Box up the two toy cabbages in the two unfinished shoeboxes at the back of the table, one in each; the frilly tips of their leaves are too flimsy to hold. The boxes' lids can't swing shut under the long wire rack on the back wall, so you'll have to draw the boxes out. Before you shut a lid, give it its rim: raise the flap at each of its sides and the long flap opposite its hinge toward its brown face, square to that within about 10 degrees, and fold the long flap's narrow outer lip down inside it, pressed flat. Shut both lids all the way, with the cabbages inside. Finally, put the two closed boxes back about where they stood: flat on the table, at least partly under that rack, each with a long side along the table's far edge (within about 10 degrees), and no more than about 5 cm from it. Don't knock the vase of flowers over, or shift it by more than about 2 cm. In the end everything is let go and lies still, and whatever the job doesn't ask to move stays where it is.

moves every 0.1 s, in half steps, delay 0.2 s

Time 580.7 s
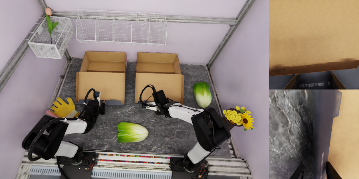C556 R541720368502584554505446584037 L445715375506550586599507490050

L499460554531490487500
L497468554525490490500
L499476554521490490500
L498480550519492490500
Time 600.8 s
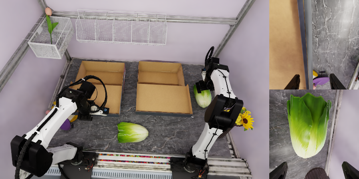C556 R615693380532594509595468499091 L439694340502599510493510401069

L494498504502500504507
L494498504
L494500504
L496500502
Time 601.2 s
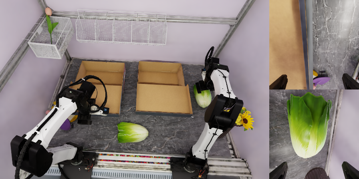C556 R614694380532594509595468500091 L439694340501599510493510401091

hold
hold
hold
L509468493
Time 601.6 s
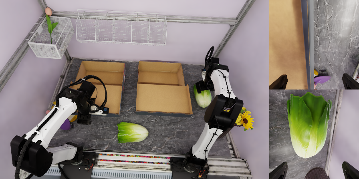C556 R614694380532594509595468500091 L438694340500599511493511401091

L519434488
L546436480498500496500
L566466468494498495500
L575498460488494495500
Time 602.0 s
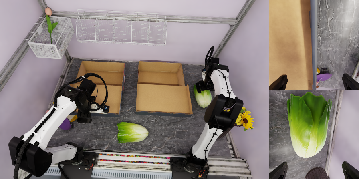C556 R614694380532594508595468500091 L442684342503599516492516402091

L555508467488490497500
L560500477492488495500
L569494480493488493500
L584492477495490490500
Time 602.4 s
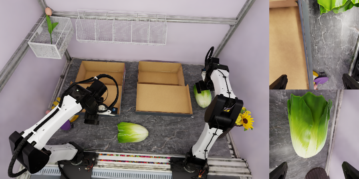C556 R614694380532594508595468500091 L453684336504599512491512401091

L567496480495490492500
L565498481495490492500
L573500482495490492500
L589498478495492490500
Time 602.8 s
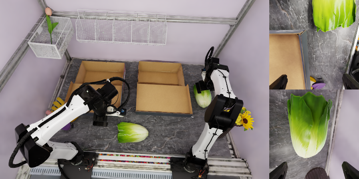C556 R614694380532594508595468500091 L465682333507599511492511401091

L571500484495492490500
L571504484497490490500
L577508481497490490500
L592510478497494488500
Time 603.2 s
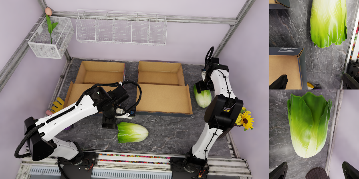C556 R614694380532594508595468500091 L475682330509599510494510401091

L575510486497494490500
L573516486497492490500
L577522483497492488500
L587528479497494488500
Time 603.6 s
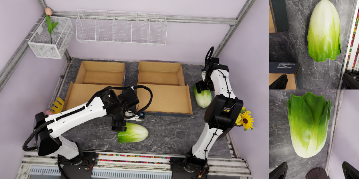C556 R614694380532594508595468500091 L487684327512599509495510401091

L573526484497494490500
L565524486497494490500
L555524489499494490500
L551524488499496490500
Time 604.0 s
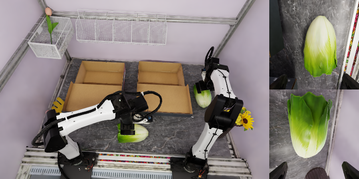C556 R614694380532594508595468500091 L497688324514599509496509401091

L545526488497496492500
L537524491497496492500
L532524493498498494500
L527522492
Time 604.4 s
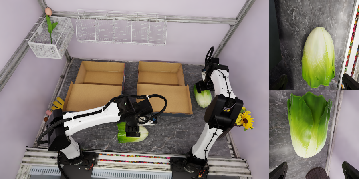C556 R614694380532594508595468500091 L503690323518598509498510401091

L523524490
L521526488
L521526488
L517524491
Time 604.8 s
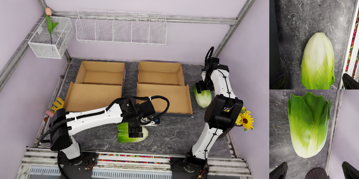C556 R614694380532594508595468500091 L506692323519598509498510401091

L513520493
L510516495
L507514493
L505514494
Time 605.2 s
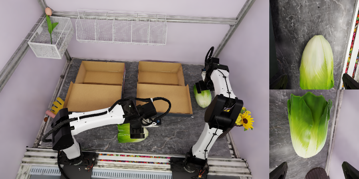C556 R614694380532594508595468500091 L507693322519598509498510401091

L505514494
L503514494
L502512496
L500508496
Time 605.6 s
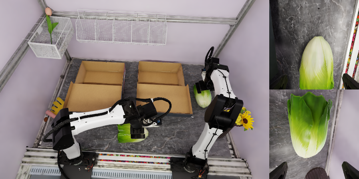C556 R614694380532594508595468500091 L508693322520598509498510400091

L498504498
hold
hold
hold
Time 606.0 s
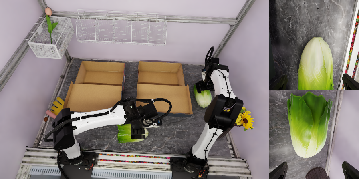C556 R614694380532594508595468500091 L508695321519598508498509400091

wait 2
R500530498500504500500 L498530498500504500500
R501560494500508500500 L498560496500510500500
R501576494502510500500 L498574496500512500500
R510568505506510499500 L508568501502510496500
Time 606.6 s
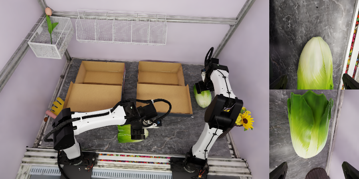C556 R614700378531595504595469500091 L506701320517598507497507400091

R520554520512508497500 L517556509503508492500
R524544524512506497500 L519550512503506492500
R524542520510504497500 L517540513501504492500
R520534520508504497500 L511530511501504494500
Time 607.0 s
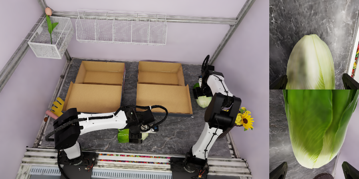C556 R614709377531595504595469498091 L505710319517598506493507400091

R516526523508502497500 L505524512501502494500
R514520523508502497500 L499520512
R514518521 L495518512
R513518517 L497514512
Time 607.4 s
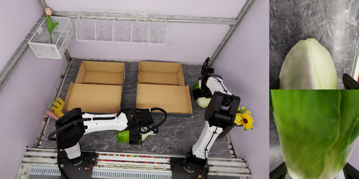C556 R616714379532595506595468496091 L506716319519598506493507401091

R513518515 L497514512
R513518515 L497512512
R511512515 L497510512
R509506513 L499504510
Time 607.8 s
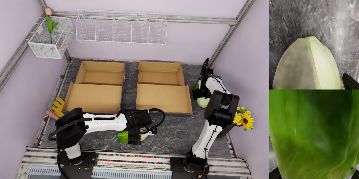C556 R617717380532595506595468496091 L505718320519598506493507401091

R509500511 L501500510
R509498511 L501500510
R509496511 L499500510
R507498509 L499500508
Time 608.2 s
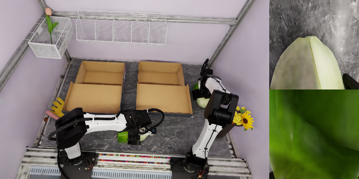C556 R617718381532595506595468496091 L505719320520598506493507401091

R505498508 L499500506
R503496508
R502494506
R500494504
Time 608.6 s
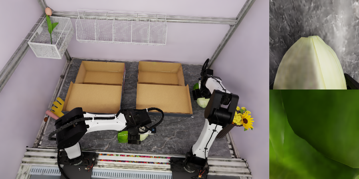C556 R618718381532594506595468495091 L505719321520598506492508401091

R500496502
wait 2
R500498500500498500495 L500500500500500500495
R500500500500498500495 L500500500500500500495
R500500500500500500490 L500500500500500500490
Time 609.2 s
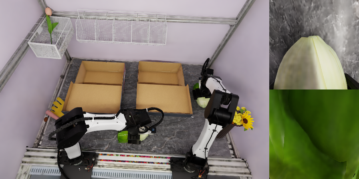C556 R618718382532594507595468495088 L505719321520598506492508401089

R500500500500500500490 L500500500500500500490
R500498500500500500490 L500500500500500500490
R500498500500500500490 L500500500500500500490
R502498500500500500490 L500498500500500500490
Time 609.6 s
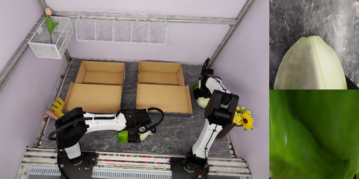C556 R618718382532595507595469495076 L505719321520598506492508401076

R504498500500500498490 L498500498500500502490
R494468501500498498490 L498470496500500502490
R484440503500498498490 L498442494500500502490
R478408522502484496490 L497400490502500500490
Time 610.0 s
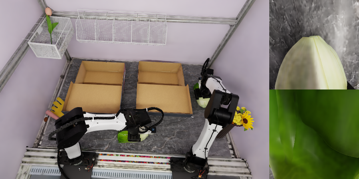C556 R618718382531595507595469495066 L505719321520598506492508401066

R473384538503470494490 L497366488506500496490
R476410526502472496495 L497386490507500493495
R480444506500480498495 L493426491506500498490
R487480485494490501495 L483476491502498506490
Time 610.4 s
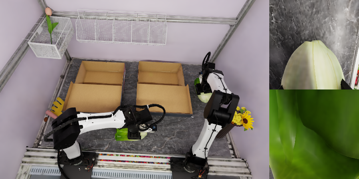C556 R616704389533593514594466502064 L506704321523597507492509401057

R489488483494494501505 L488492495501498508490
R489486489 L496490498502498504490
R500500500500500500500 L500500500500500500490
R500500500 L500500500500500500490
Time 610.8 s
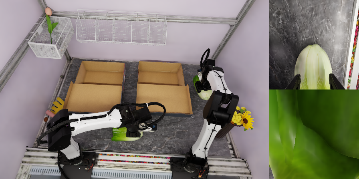C556 R615703388532594512594467507064 L503702320520598506492508401044

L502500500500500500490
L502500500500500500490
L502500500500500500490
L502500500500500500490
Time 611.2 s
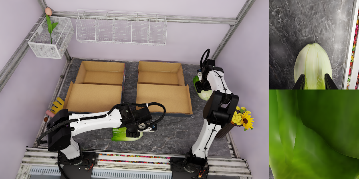C556 R615704388532594512594467507064 L503702320519598507492508401029

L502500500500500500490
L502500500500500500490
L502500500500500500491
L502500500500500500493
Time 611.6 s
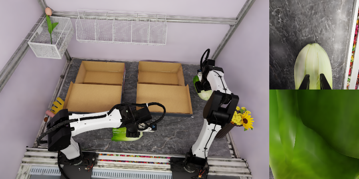C556 R615704388532594512594467507064 L503702320519598507492508401014

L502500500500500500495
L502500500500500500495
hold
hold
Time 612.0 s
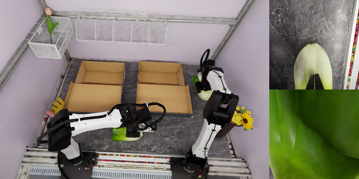C556 R615704388532594512594467507064 L503702320519598506492508401000

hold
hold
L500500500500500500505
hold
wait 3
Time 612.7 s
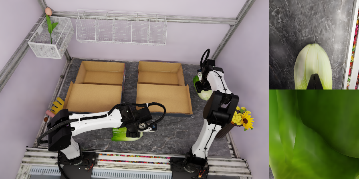C556 R615703388532594512594467507064 L503702320519598506492508401009

R491476513500486498500 L500500500500500500540
R482450528502476498500 L500500500500500500540
R479436536504470498500 L500500500500500500540
R466424547506462496500 L500498500500500498540
R456432544502456498500 L500498500500500498540
R459454532498460498500 L500500500500500500524
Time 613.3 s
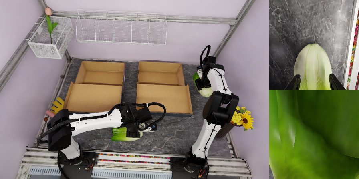C556 R613694394533592521592463516064 L503702320519598506492508401075

R453460532498456498500 L500500500500500500509
R447468533498452498500 L500498500
R433466540500448498500 L498498502
R422466547502444498500 L496500502
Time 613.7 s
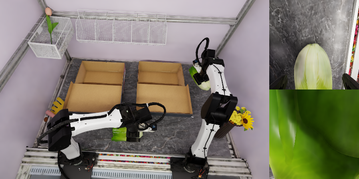C556 R608686398531591527587461531064 L503702320519598506492508401091

R416476547502442496500 L494498502
R412486546502442496500 L492500503500498498500
R411498544502442496500 L490500503
R410498548506442496500 L488500503
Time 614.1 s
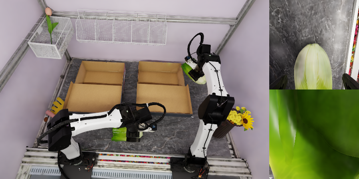C556 R596680403525589537575458551064 L503702320519598506492508401091

R435498542506458498500 L490498501
R433500544508458497500 L490498501
R427504544508456497500 L488496503
R439504541508464499500 L488496503
